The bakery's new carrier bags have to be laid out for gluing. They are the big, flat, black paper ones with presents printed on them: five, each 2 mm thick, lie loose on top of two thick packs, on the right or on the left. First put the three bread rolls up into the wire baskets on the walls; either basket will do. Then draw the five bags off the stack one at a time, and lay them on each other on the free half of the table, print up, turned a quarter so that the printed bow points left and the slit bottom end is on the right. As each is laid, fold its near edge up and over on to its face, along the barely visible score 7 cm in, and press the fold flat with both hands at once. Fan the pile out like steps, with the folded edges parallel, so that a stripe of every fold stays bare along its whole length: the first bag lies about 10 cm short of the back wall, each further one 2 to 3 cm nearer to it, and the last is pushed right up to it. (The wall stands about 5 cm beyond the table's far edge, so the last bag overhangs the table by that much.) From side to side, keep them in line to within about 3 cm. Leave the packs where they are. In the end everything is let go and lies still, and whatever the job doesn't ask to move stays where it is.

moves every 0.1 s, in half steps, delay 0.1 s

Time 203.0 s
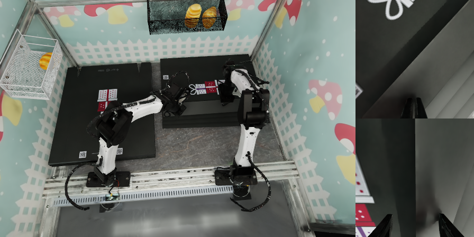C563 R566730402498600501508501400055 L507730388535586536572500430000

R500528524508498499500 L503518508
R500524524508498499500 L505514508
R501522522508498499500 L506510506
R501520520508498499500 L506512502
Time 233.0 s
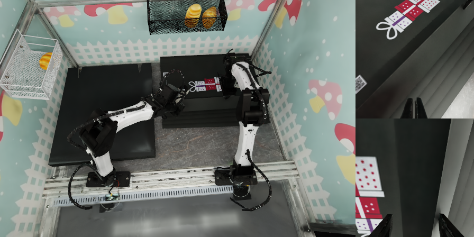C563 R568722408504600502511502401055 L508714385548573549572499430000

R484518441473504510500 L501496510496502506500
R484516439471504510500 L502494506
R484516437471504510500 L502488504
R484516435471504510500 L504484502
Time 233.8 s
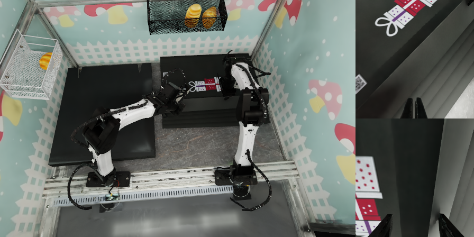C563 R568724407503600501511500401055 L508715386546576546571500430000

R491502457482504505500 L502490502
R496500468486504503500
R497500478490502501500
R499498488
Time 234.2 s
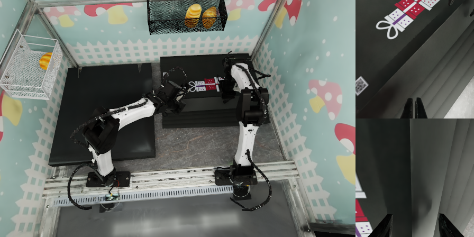C563 R566724402500600493509493401055 L508714387546576547571500430000

R500498496
hold
R502498504
R502500504
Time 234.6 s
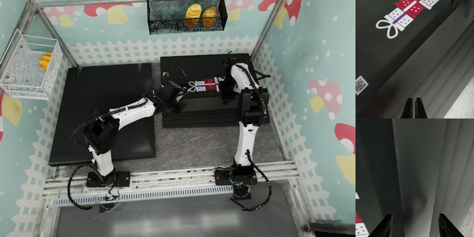C563 R566724400499600490509490401055 L508714387546576546571500430000

R502500506
R502500506
R502500506
R502500504
R502500504
R502500504
R501500520510500499500 L499508510496500506500
R498502536516500499500 L499520520489500511500
R497510542518500501500 L496538528483500515500
R497518544520500501500 L490560525479500521500
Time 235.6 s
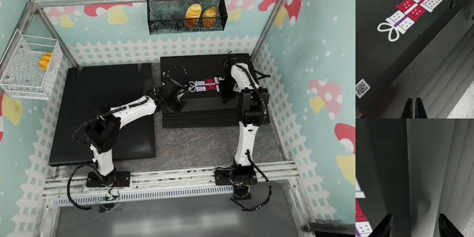C563 R566725403499600494509494401055 L509713390545576546571500430000

R498530538516500501500 L485582515477500523500
R496542528514500501500 L485588511477502523500
R497536518508500501500 L486568499483502517500
R497536510 L488560497487502513500
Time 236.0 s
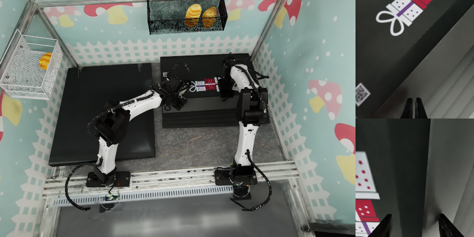C563 R566728408499600502509502400055 L508722395538583540572500431000

R499530508 L490552493489502509500
R500530504504500500500 L494552498492502507500
R500524502 L494548498494500506500
R498522500 L496542498
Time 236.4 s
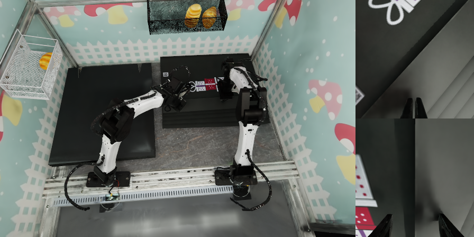C563 R566732408499600503509503400055 L507729395535587536571500430000

R498520498 L498534498
R498520496 L498536496
R498520496 L496544494
R498518496 L493552490494500504500
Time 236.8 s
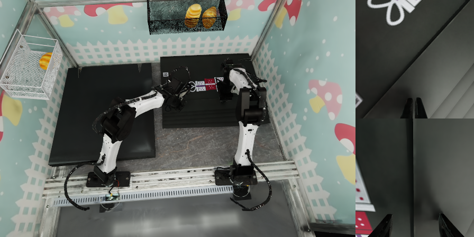C563 R566734408499600504509504401055 L508730397536586537572500430000

R500518496 L491556487494500506500
R500518494 L489554485494500506500
R498516494 L489546485494500506500
R498516494 L489538487494500504500
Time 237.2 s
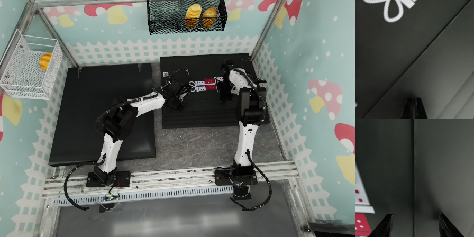C563 R566734409499600505509505401055 L508733397536586537571500430000

R498514494 L491532487496500504500
R500514494 L491534487494500504500
R498514494 L489534485494500506500
R500514494 L489534485494500506500
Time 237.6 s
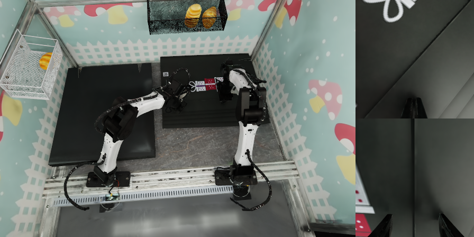C563 R566735409499600505509505401055 L508733397536586537571500430000

R500512494 L491530487494500506500
R500512494 L493522492
R498512494 L493520490496500504500
R498512494 L493520490496500504500
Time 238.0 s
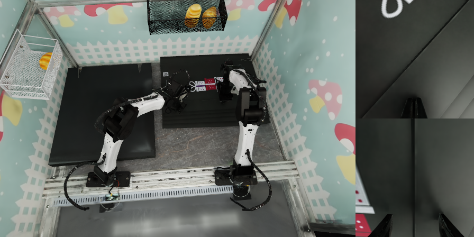C563 R566735409499600505509505401055 L508735396536586536571500430000

R500512494 L493520490496500504500
R500512494 L491518487494500506500
R500512494 L491518487494500506500
R500512494 L491518487494500506500
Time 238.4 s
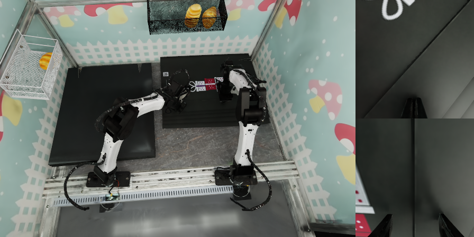C563 R566735409499600505509505401055 L508735397536585537571500430000

R500512494 L491518487494500506500
R498512494 L491518487494500506500
R498512494 L491518487494500506500
R502494496 L491518487494500506528
R504474500500500500500 L491516487494500506528
R502446500 L491518485492500505517
R500420502 L499518478492504505500
R502398500 L505498482494504502500
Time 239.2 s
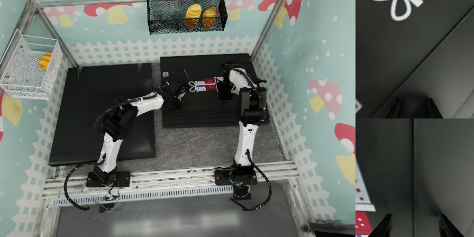C563 R566733409499600505509505401055 L507735399535585539573501432027

R503392490 L509476489498504500500
R505402458502500500500 L509460489
R506412430 L509442491
R510412410506500500500 L511426491
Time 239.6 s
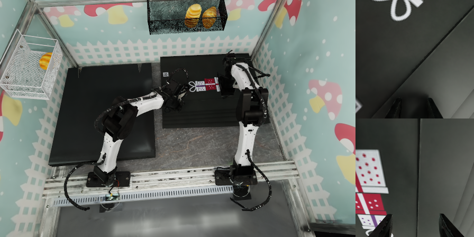C563 R566723408499600504509505401055 L506735398535586538573501431027

R508422434510500501500 L512426493
R508430438512500501500 L516410499504502494500
R510444435512500501500 L522394507509502491500
R511450419510500501500 L525378512513502489500
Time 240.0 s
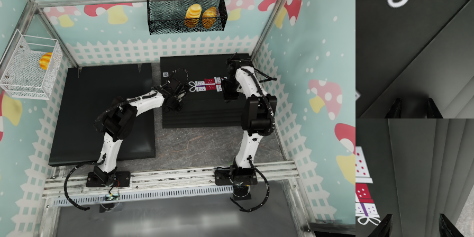C563 R566715394498600505509505401055 L504734395529590531573500431027

R510448440512500501500 L531376520517502485500
R508442444516500501500 L525360516521502481500
R508446438516500501500 L516344507523502479500
R507460448510498501500 L517348509523502479500
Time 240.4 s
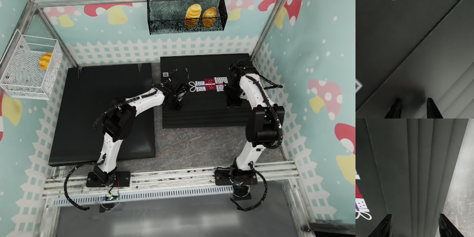C563 R567711384498600507508507401055 L503732393527592528573499431027

R506464474510500501500 L523358517525502478500
R506464468510498501500 L517362511523502479500
R506472464508498501500 L517374511523502479500
R508460440510498501500 L502368494523502479500
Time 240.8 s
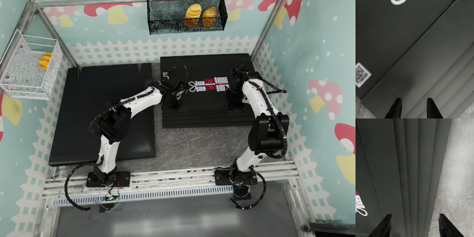C563 R568708378498600509508509401055 L501725391527592528573499431027

R508448430512498501500 L489368479525502478500
R509448414512498501500 L474376462523502479500
R506458430508498501500 L486390475523502479500
R505472456 L485396477523502479500
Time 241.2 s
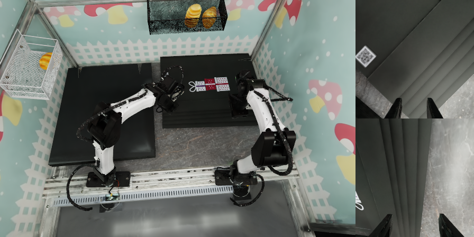C563 R569703367498599513508513401055 L495719384528592528573499431027

R503484482 L480402473523502479500
R503494490 L470402462523502479500
R503492492 L489400483525502478500
R503492492 L489398485525502478500
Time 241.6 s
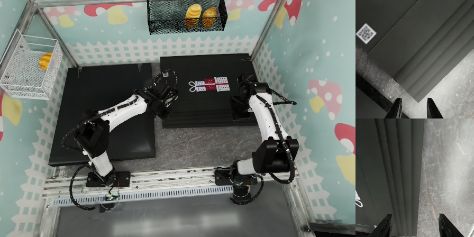C563 R569701364498599514508514401055 L488716374528592528572499431027

R502492494 L483406479523502479500
R500492494 L472414466521502481500
R500492496 L483414479523502481500
R498492498 L489416485523502481500
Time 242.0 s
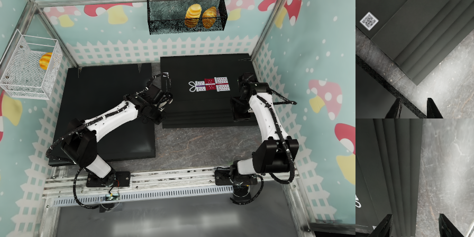C563 R570702364498599513508513401055 L482713367529591529572499431027

R498492500 L493424490521502483500
R498496500 L491428489519502483500
L492428494519502483500
L496428498521502483500
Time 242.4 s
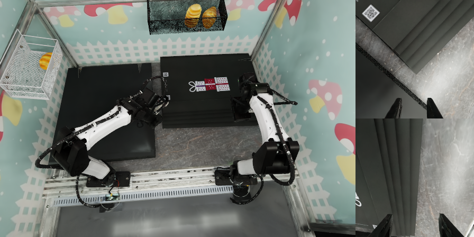C563 R570701363498599514509514401055 L478710362530591529572499430027

L500432502521500483500
L502432504519500483500
L502434506519500483500
L502434506521500483500
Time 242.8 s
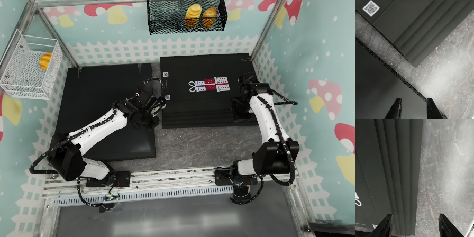C563 R570701363498599514509514401055 L475709359530591529572499430027

L502434506521500483500
L505436510521500483500
L511436517521500483500
L513440519519500483500
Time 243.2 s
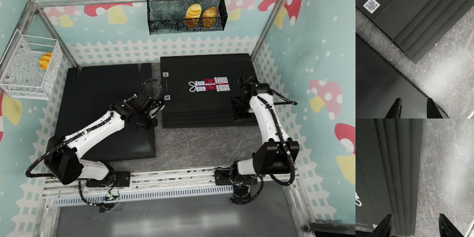C563 R570701363498599514509514401055 L474708357530591530572499430027

L513440521519500483500
L513440521519500483500
L515438521521500483500
L515442519519500483500
L515452519517500487500
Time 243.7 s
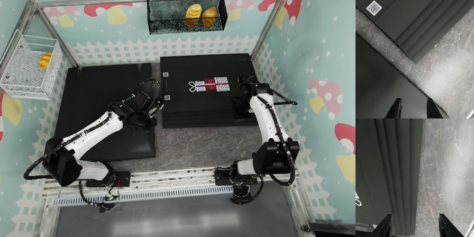C563 R570701363498599514509514401055 L473706357532589532572499430027

L515466519513500491500
L513478515508500495500
L507488510
L504496504
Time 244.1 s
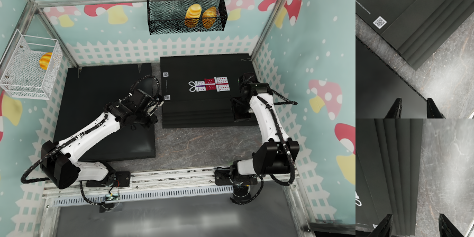C563 R570701363498599514509514401055 L475701359536586537572500430027

hold
hold
hold
hold
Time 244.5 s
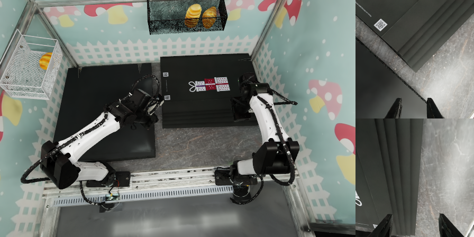C563 R570701363498599514509515401055 L475701360536585537572500430027

hold
hold
hold
hold
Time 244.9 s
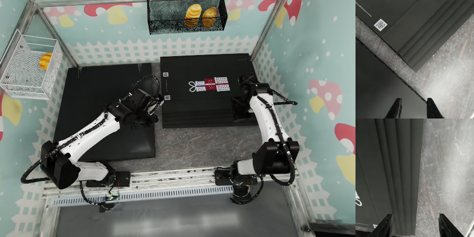C563 R570701363498599514509515401055 L475701360536585538572500430027

hold
hold
hold
hold
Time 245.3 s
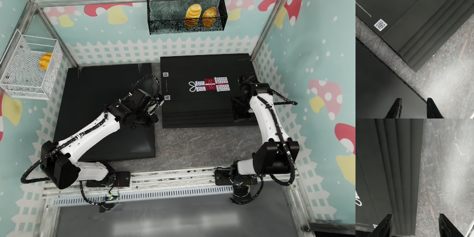C563 R570701363498599514509515401055 L475701360536585538572500430027

hold
hold
hold
hold
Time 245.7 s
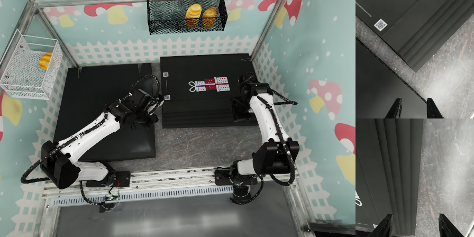C563 R570701363498599514509515401055 L475701360536585538572500430027

done
